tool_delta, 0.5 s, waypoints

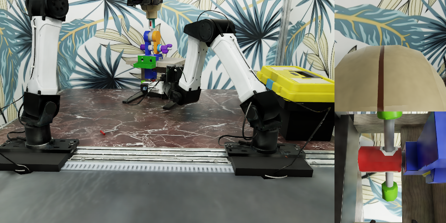R -6 256 1132, -19 1 98, 0 -100 1, 30. L -65 -70 1153, 44 18 88, 89 -1 -45, 90. Camera 354, 0 32 95, 100 0 0

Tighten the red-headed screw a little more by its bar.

R507497499500503500499 L500500501500500500501
